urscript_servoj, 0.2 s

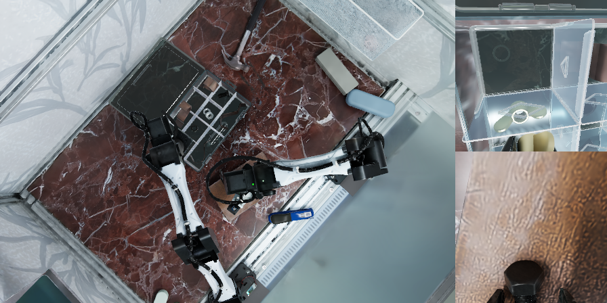R joints 54 104 73 -50 -7 -40, 196 -1 65, -1 20 -98, 100 8 0, 40. L joints -27 139 126 -65 6 -32, 456 49 61, 13 -19 -97, 6 -98 20, 19. Camera 265 17 1157, 5 -5 -100, -74 -67 0
servoj([0.9458, 1.8096, 1.2748, -0.8799, -0.1275, -0.7000]) # right
rq_move(149) # right
servoj([-0.4673, 2.4250, 2.2051, -1.1290, 0.1127, -0.5586]) # left
rq_move(203) # left

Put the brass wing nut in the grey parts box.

servoj([0.9455, 1.8114, 1.2617, -0.8791, -0.1296, -0.6998]) # right
rq_move(150) # right
servoj([-0.4748, 2.4549, 2.1986, -1.1285, 0.1129, -0.5593]) # left
rq_move(255) # left
